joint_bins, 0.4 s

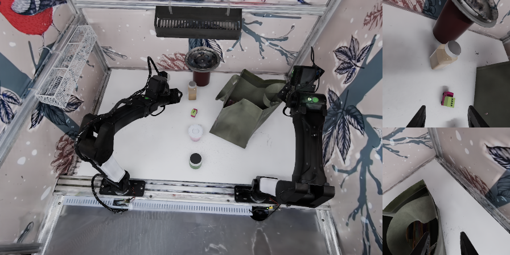R joints -4 71 88 -61 19 29, 314 -386 335, 65 -37 -67, -60 -78 -16, 36. L joints -24 93 64 -7 7 -32, 422 87 170, 67 -44 -60, -14 -87 47, 49. Camera -190 -19 944, 49 3 -87, 5 -100 0

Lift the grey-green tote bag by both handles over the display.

150 154 167 96 138 137 97 120 151 164 113 146 113 128
